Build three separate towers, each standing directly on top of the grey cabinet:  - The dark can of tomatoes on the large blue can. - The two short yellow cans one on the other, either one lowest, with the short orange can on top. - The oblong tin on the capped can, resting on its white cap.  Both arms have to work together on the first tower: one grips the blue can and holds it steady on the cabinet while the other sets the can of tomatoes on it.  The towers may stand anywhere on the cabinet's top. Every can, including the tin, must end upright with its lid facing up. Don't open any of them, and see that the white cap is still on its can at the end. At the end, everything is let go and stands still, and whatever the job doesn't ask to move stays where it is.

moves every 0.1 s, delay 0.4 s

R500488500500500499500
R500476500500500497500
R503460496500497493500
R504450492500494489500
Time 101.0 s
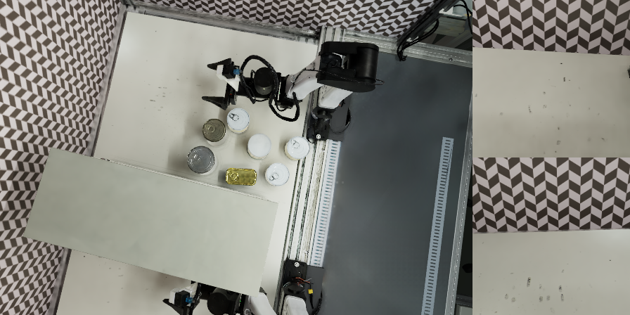C585 R473725327402509517517503598095 L445732178402516510510501599095

R510468486500490481500
R514495481499487473500
R518520477499484467500
R520526475500483466500
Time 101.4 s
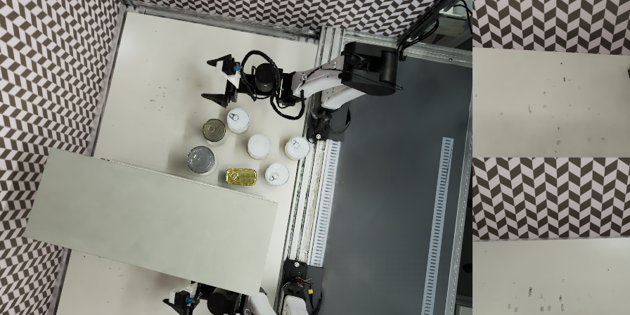C585 R473711327401507516516503599095 L445732178402516510510501599095

R523518473501481469500
R524509473502481473500
R526505473502481475500
R527504472503481475500
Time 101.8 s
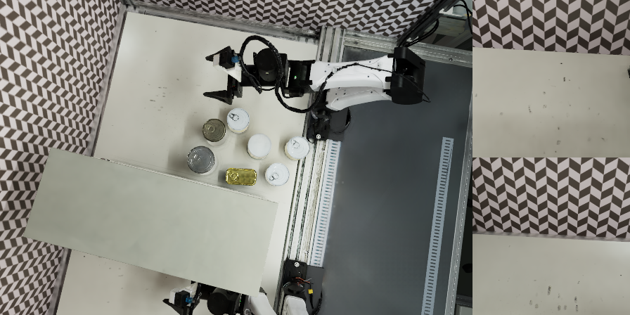C585 R477706322404528504504500600095 L445732178402516510510501599095

R527505472503480476500
R527506472504480475500
R528508470505480475500
R529507469505480475500
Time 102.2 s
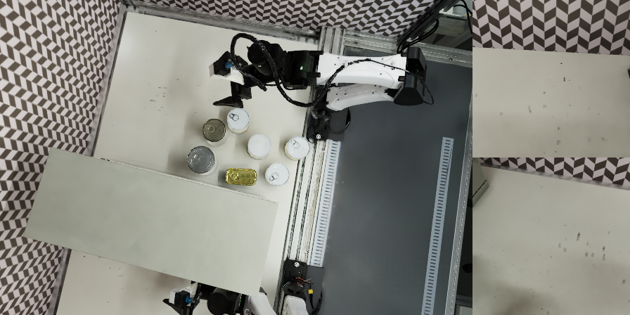C585 R482706316414550490488499599095 L445732178402516510510501599095

R530505471506480476500
R531505473507481477500
R532505474508481477500
R533504476509482477500
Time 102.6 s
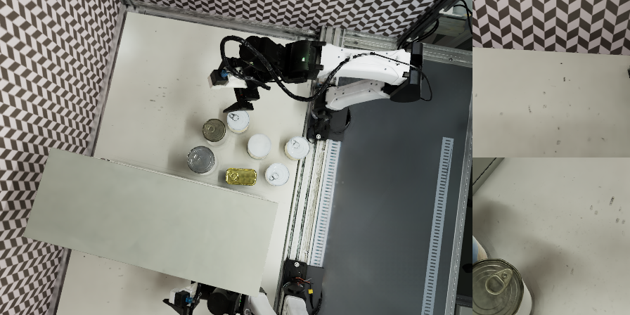C585 R487705309429567480471497596095 L445732178402516510510501599095

R531504480510484479500
R529504484510486481500
R527504488509488483500
R522504494507492487500
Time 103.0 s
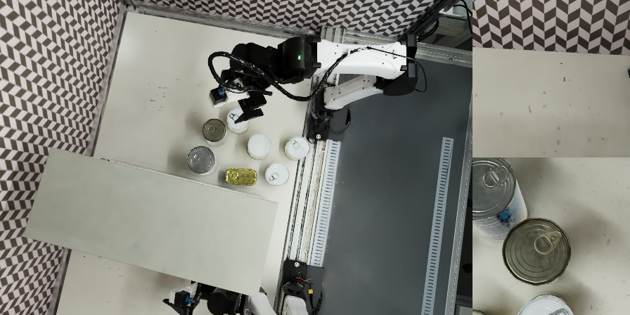C585 R493704300447581474453498588095 L445732178402516510510501599095

R519503495506493489500
R518502495506494490500
R516500493506493491500
R515500494506493491500
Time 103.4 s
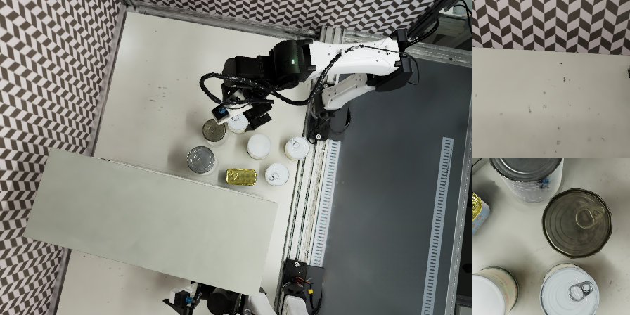C585 R498704295462589475442498582095 L445732178402516510510501599095

R516501495506493491500
R515501495505494491500
R513501497504496493500
R511501499502497494500
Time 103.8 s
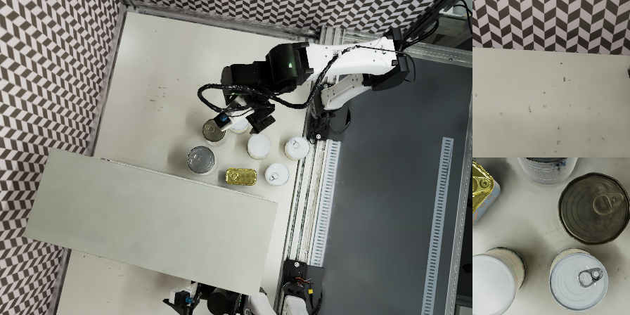C585 R501704293469592478438498578095 L445732178402516510510501599095

R510501501502498495500
R509501500501498496500
R508500500501499496500
R507500500501499496500
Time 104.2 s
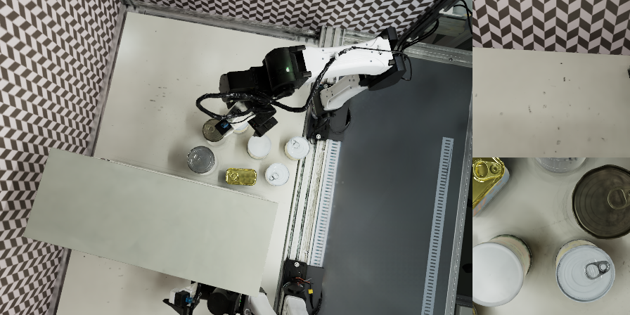C585 R502704292473594480435498576095 L445732178402516510510501599095

R506500500501499497500
R505501499
R504501499
hold
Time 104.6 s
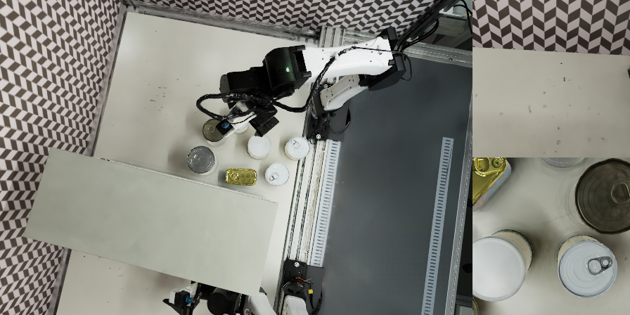C585 R503704292475595480434499575095 L445732178402516510510501599095

hold
hold
hold
R500511506496499505500
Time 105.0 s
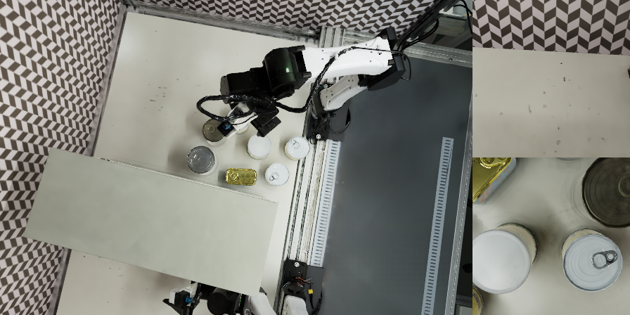C585 R505704292477596481434499575095 L445732178402516510510501599095

R500522511492498509500
R501533516487497513500
R497532515484495518500
R491520507485493519500
R488520504484491520500
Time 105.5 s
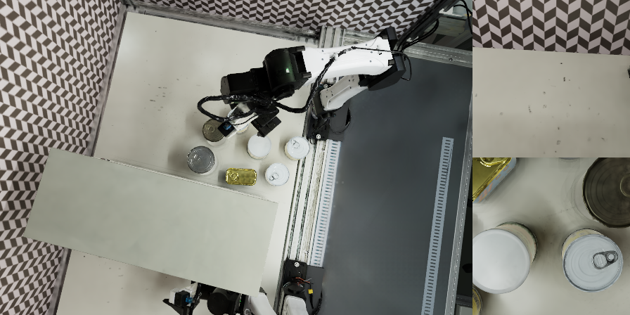C585 R506708294477595480433500575095 L445732178402516510510501599095

R487521505483491522500
R491520504485492519500
R493520506485491520500
R491519506484490523500
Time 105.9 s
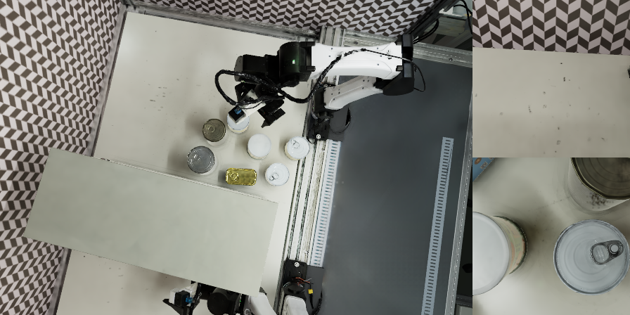C585 R508718301469590470434502575095 L445732178402516510510501599095

R493517505485492520500
R494517504485491519500
R493514502486491519500
R495516504486492517500
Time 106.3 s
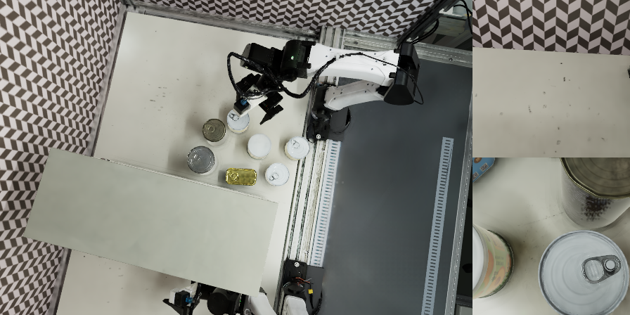C585 R507728305459581458432503573095 L445732178402516510510501599095

R498513502488493515500
R497507500489494515500
R498505499490495513500
R500505498491496511500
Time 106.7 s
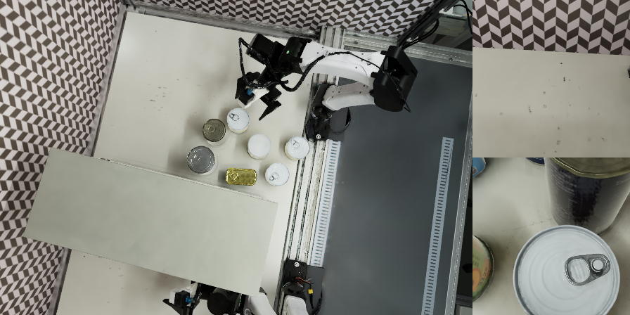C585 R507738310450568446429504570095 L445732178402516510510501599095

R501504498491496509500
R502504497491497508500
R503504497491498507500
R503504497491498506500
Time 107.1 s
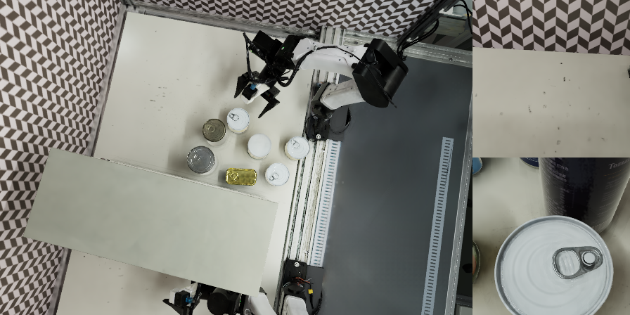C585 R505741312447560440426501567095 L445732178402516510510501599095

R504503496491498505500
R503501495492499504500
R503497494493499504500
R503496494493500503500
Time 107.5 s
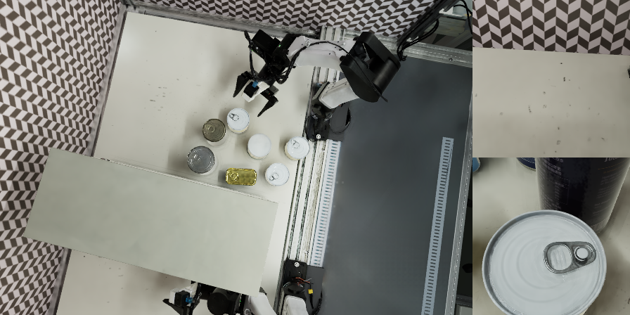C585 R505743313445556438424499565095 L445732178402516510510501599095

R504497494493500502500
R504497494493501501500
R504498495494501500500
R503499496495500500500
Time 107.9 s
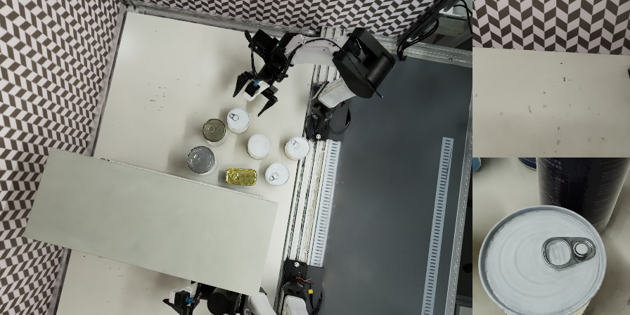C585 R505745313445553436423497564095 L445732178402516510510501599095

R501498498
hold
hold
hold
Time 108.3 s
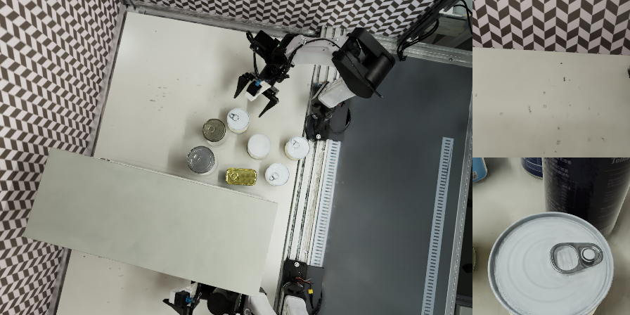C585 R506744312443549434424499564095 L445732178402516510510501599095

hold
hold
hold
hold
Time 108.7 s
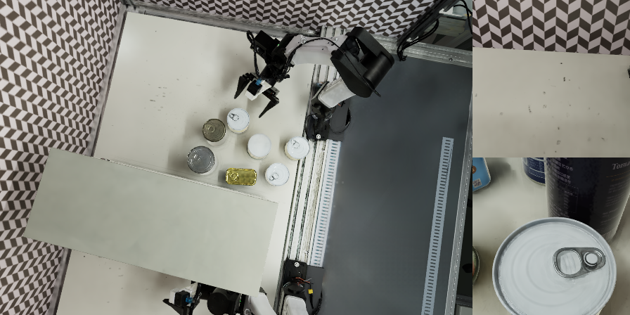C585 R506744312444548433423500564095 L445732178402516510510501599095

R491509491498500502500
R485515483496501504500
R483517481495501505500
R479513486495502506500
R475507493496503508500
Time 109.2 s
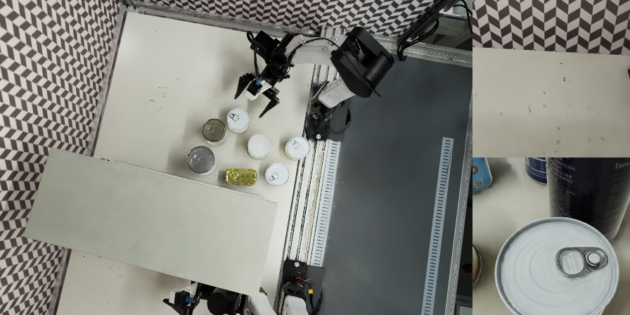C585 R506744312444548433424501564095 L445732178402516510510501599095

R476505493496502509500
R479503493497502508500
R482499496498502508500
R484497497499501508500
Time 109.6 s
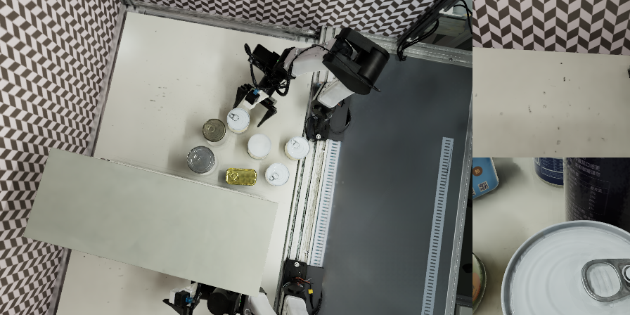C585 R503751304444543429423505564095 L445732178402516510510501599095

R486497497499501507500
R488499496499501506500
R489500495499501506500
R489500495499500506500
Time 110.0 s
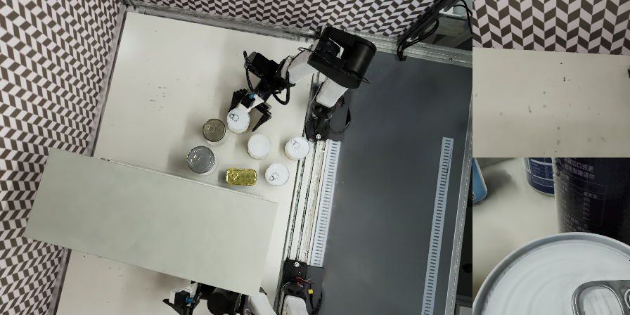C585 R500753302441538429424504565095 L445732178402516510510501599095

R490498497500500506500
R491495499501500506500
R493494499501501505500
R495495499501500504500
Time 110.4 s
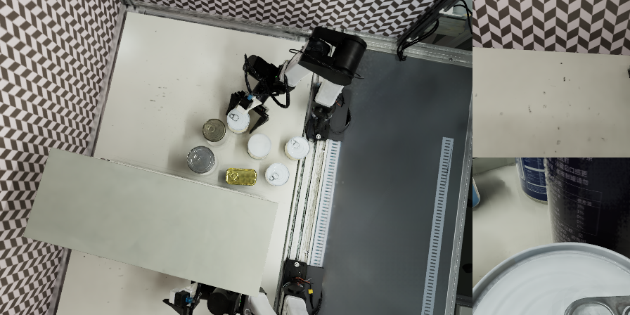C585 R498755300440536428424505565095 L445732178402516510510501599095

R497497499501500503500
R497497500
R497498499
R498499499
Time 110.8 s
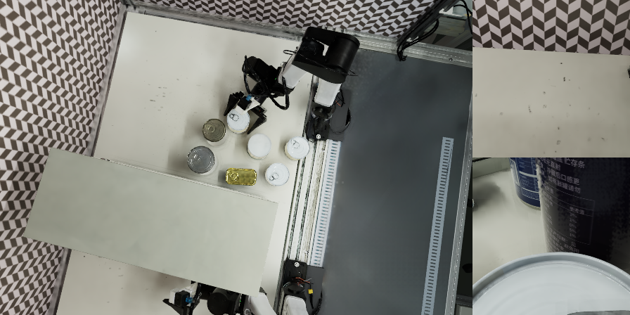C585 R496755300439534428424503565095 L445732178402516510510501599095

hold
hold
hold
hold
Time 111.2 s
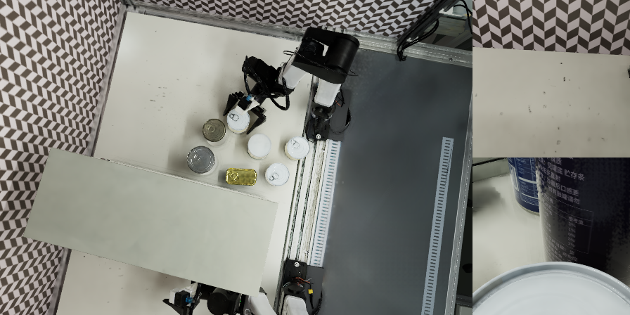C585 R496754300439533428424501565095 L445732178402516510510501599095

hold
R500501501500501499460
R500501501500501499460
R500501501500501500460
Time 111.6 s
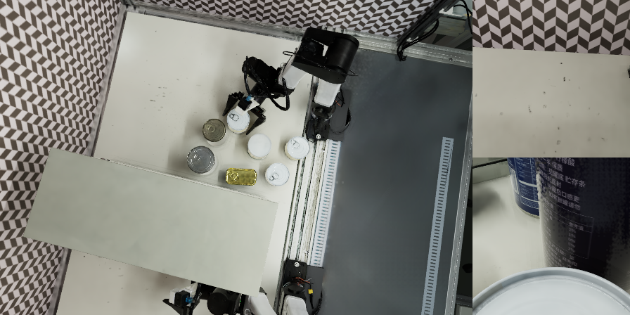C585 R496754300439533428424501565095 L445732178402516510510501599095

R500501501500500500460
R500501501500500499460
R500501501500500499460
R500488500
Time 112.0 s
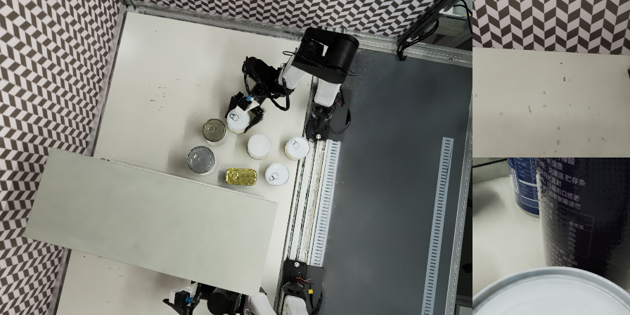C585 R496754300439533428424501565074 L445732178402516510510501599095

R500475500
R502454501
R502434501
R504423496501499503490
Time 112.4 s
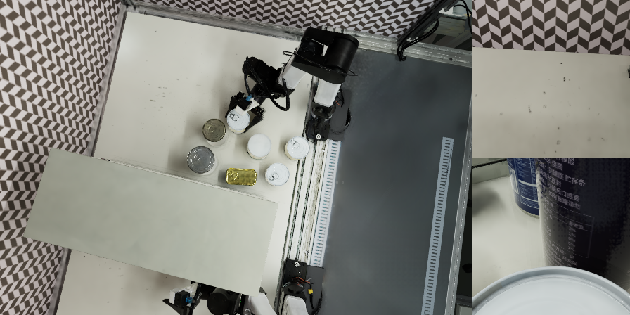C585 R496754299439533428424501565074 L445732178402516510510501599095

R510423489
R514429479498498498490
R513432471497497497490
R508432465497498497490
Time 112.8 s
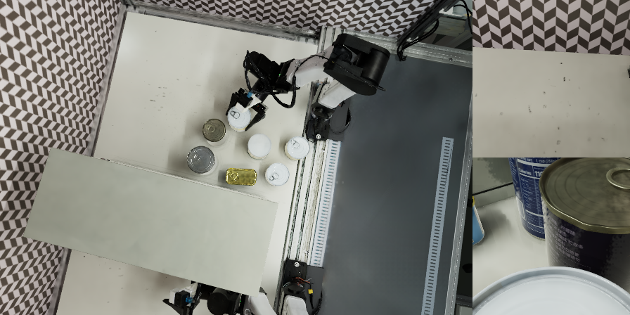C585 R496738300438533429425499566074 L445732178402516510510501599095

R504428465
R500425466
R497422467498503502490
R496421468499504503490
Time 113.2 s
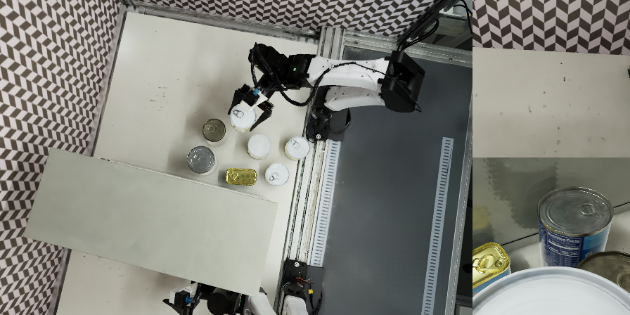C585 R500718292441534427422500563074 L445732178402516510510501599095

R496419468499504504490
R495418469499505505490
R494418469499505506490
R493419470498506506490
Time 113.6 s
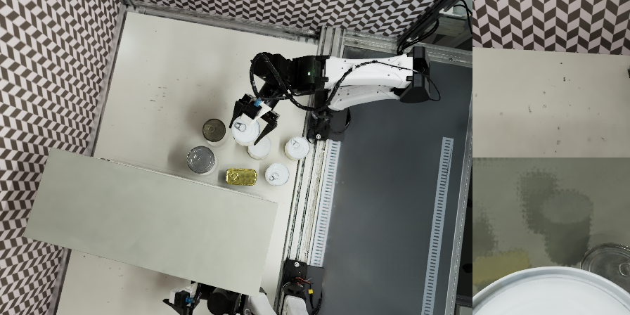C585 R501700278445536425420504560074 L445732178402516510510501599095

R494417470498506507490
R495421475497506508490
R496424478497506509490
R496443491496506509490
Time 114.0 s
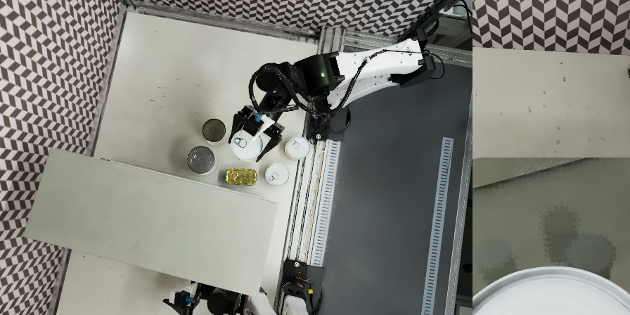C585 R501683267448538424419505558074 L445732178402516510510501599095

R497458499496506509490
R498469506496505510490
R499468505495504511490
R499464503494502512490
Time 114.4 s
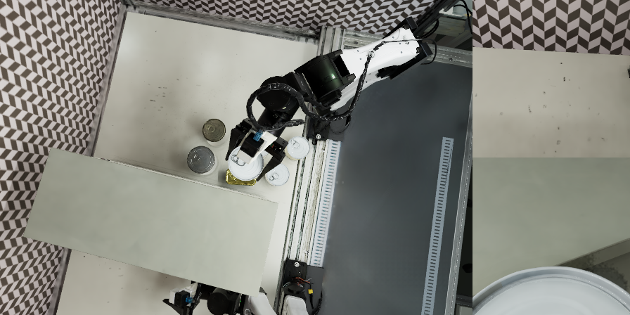C585 R500665255448541425419505558074 L445732178402516510510501599095

R499463502494502513490
R500463501494501513490
R500466501494501512490
R500473500495500510490
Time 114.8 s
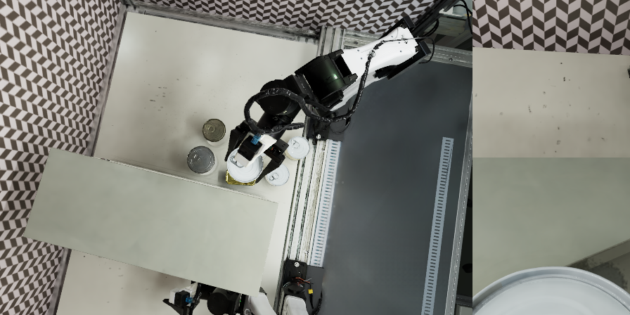C585 R500667256447544428421506561074 L445732178402516510510501599095

R500481500496500507490
R499490499498500504490
R499497498
hold
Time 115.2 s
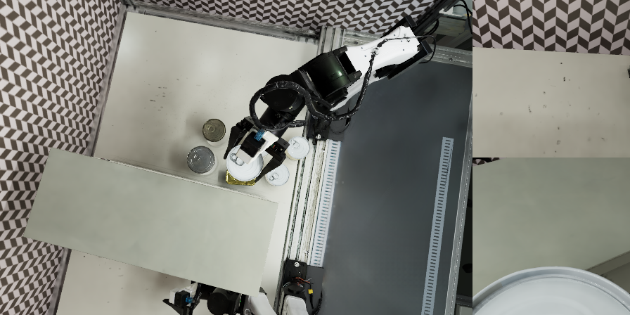C585 R500661256443539427422503562074 L445732178402516510510501599095

hold
R499502500
R499502500
R499502500
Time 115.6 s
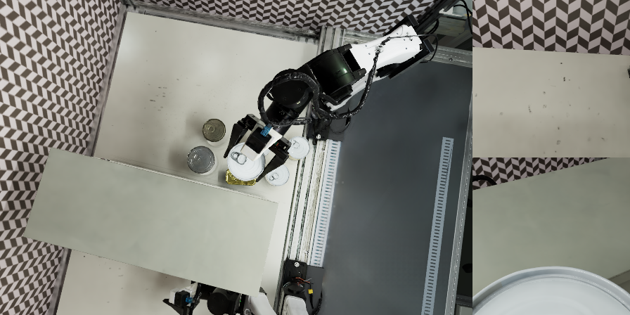C585 R500657256442533426422500562074 L445732178402516510510501599095

R499502500
R499502500
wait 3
R500504485
R500506470
R500505469
R496505468
R493503469499505502490
R495501462498504503490
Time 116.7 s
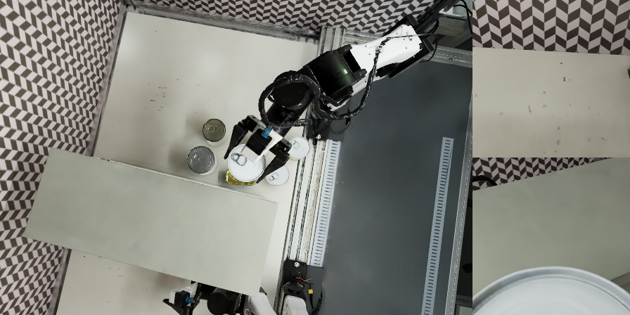C585 R501658252443534425421500561074 L445732178402516510510501599095

R495501459498504502490
R492500465498505502490
R492498472497505502490
R493495479497505503490
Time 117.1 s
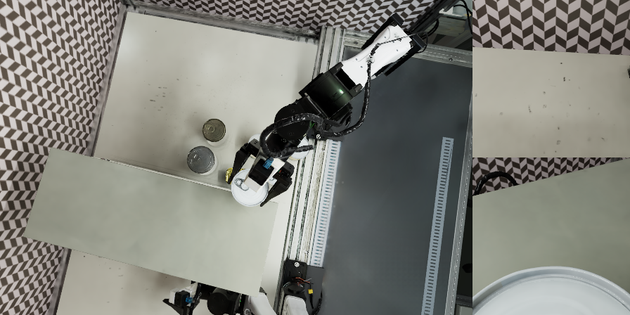C585 R502661242445536425420500559074 L445732178402516510510501599095

R494493484497504503490
R495492486497504504490
R495493490497503503490
R496496495497502503490
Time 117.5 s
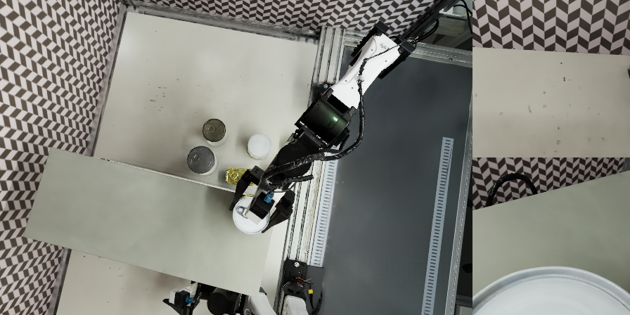C585 R503665228445538426420500560074 L445732178402516510510501599095

R496499498497502502490
R497502499498502502490
R497505500
R498510500
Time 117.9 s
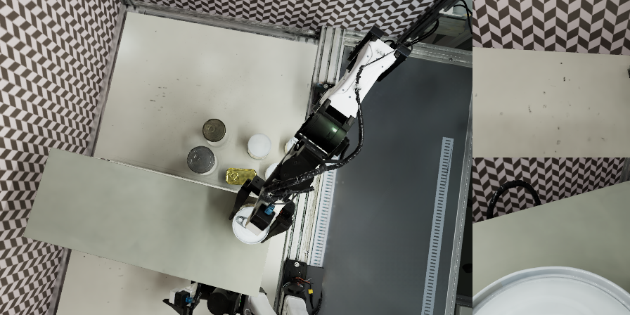C585 R502664225443536426421500561074 L445732178402516510510501599095

R499513501
R500510501
R500506502
R501502503
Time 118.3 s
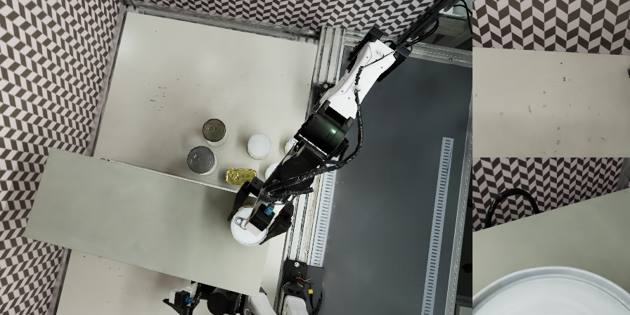C585 R501664224442534426421500562074 L445732178402516510510501599095

R501502503
R501502503
R501502503
R501502503
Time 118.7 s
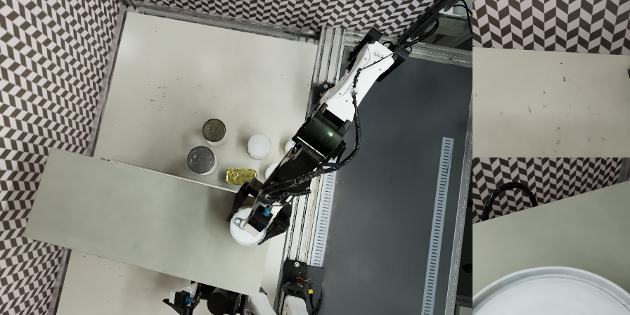C585 R501666224442535426421500562074 L445732178402516510510501599095

R502502503
R502502502
R501502501
hold
hold
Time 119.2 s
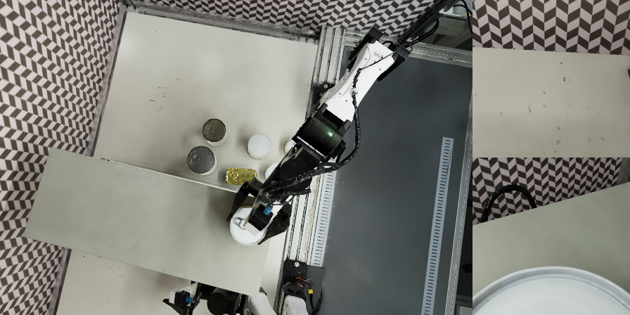C585 R501666224441533426422500562074 L445732178402516510510501599095

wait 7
R500502500500500500521
R500502500500500500521
R500502500500500500520
R500506500
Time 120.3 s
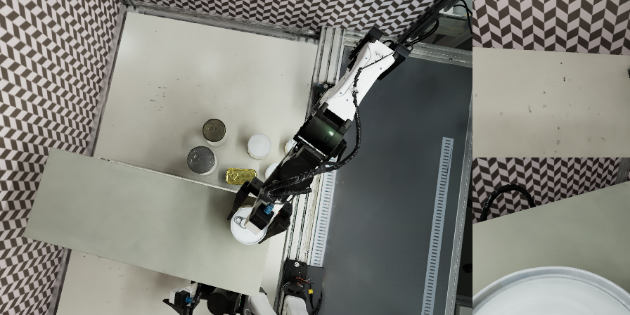C585 R501666224441533426422500562074 L445732178402516510510501599095

R499510499503500498500
R499511498503500498500
R507508509503500498500
R515507519503500498500
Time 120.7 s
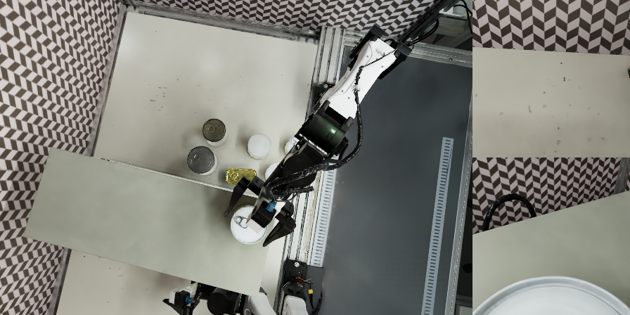C585 R501664225440530426422500562095 L445732178402516510510501599095

R524504530
R530496537
R531494539
R520499527
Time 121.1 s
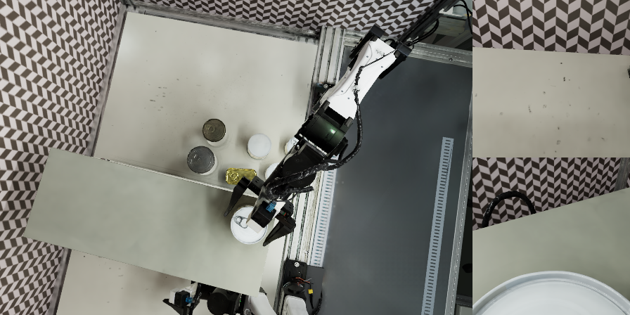C585 R502666226441533426422500562095 L445732178402516510510501599095

R518513524504498497500
R517524525506496496500
R521531531507495495500
R518520525505495496500
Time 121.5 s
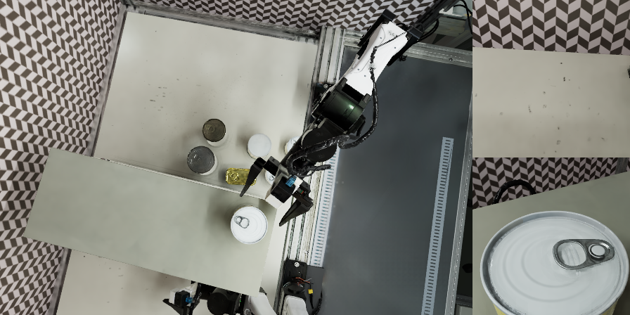C585 R512661238440529425422500562095 L445732178402516510510501599095

R515521522505493497500
R509531520506491496500
R507545523508490495500
R509536516506490495500
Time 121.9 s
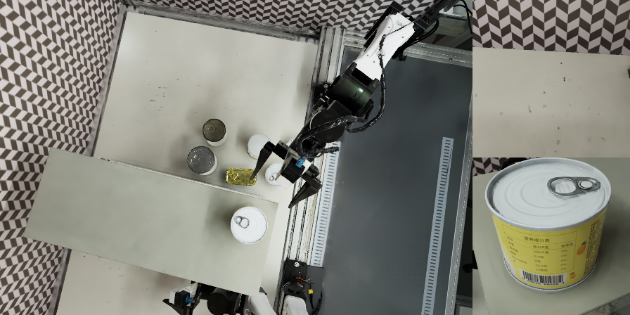C585 R517667247442533425421500561095 L445732178402516510510501599095

R511532513505488496500
R509532513505487497500
R507541517506487496500
R508534512505488496500
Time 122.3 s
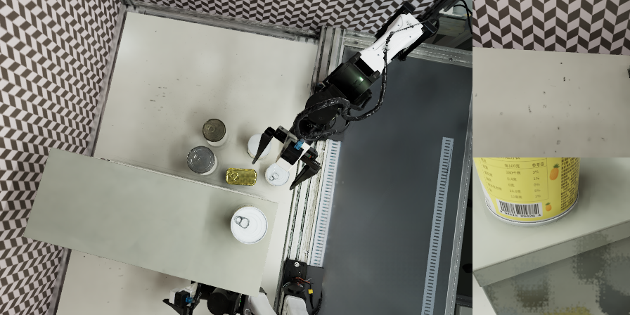C585 R517675254445537425419500559095 L445732178402516510510501599095

R510533510504486496500
R510534512504486497500
R508541517504486496500
R510533511504487496500
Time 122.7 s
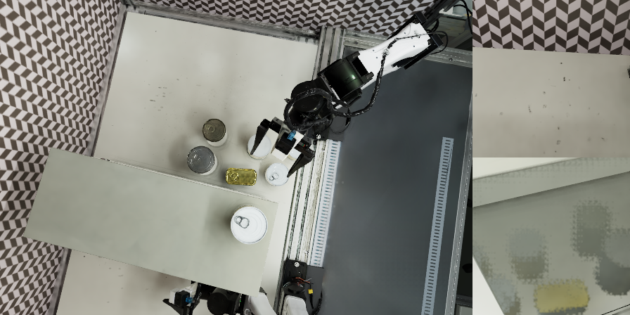C585 R517687262451543424416500555095 L445732178402516510510501599095

R511532510503486496500
R511535511503485496500
R508544517504486494500
R510535511502487494500
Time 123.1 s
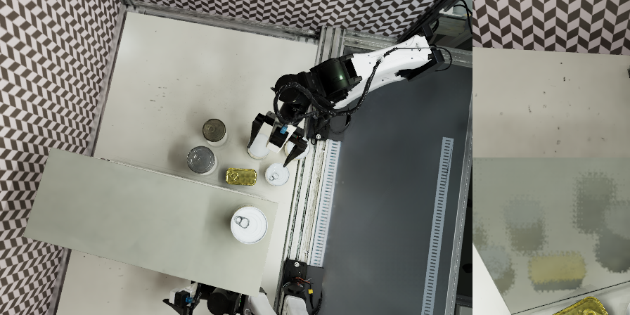C585 R516697268456547424413498549095 L445732178402516510510501599095

R511535510502486494500
R512535512501486495500
R512539516501487495500
R513532511500489494500
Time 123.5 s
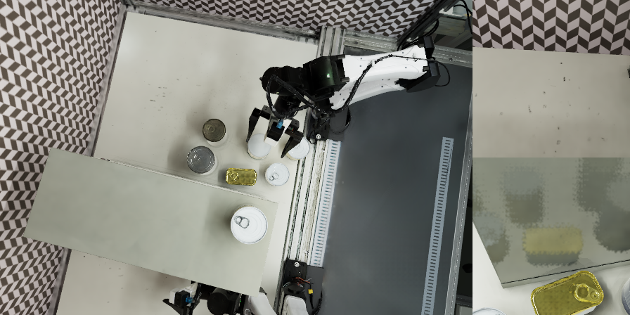C585 R515707274462551423410496543095 L445732178402516510510501599095

R514531509499488494500
R513527509499488495500
R513529510498489494500
R514526508498491494500
